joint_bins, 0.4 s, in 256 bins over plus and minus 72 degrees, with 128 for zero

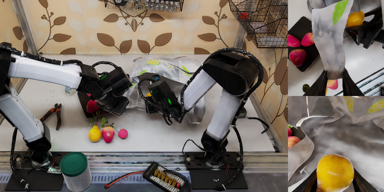R joints 50 85 20 29 29 19, 273 -98 55, 82 24 -51, 28 -96 0, 60. L joints -70 77 50 -36 -23 -37, 167 36 110, 50 -25 -83, -46 -89 -1, 29. Camera -521 -55 756, 76 0 -65, 0 -100 0

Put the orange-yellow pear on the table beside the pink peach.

155 84 116 83 124 132 154 128 127 129 126 128 127 179
